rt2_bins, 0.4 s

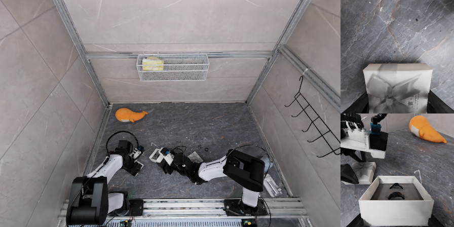R 230 116 84, 52 74 -42, 82 -57 1, 68. L 205 282 25, 17 -13 -98, -56 -83 1, 73. Camera -122 67 901, 64 0 -76, 0 -100 0

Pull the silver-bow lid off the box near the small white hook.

0 128 128 128 128 128 128 78 128 128 127 128 127 128 20
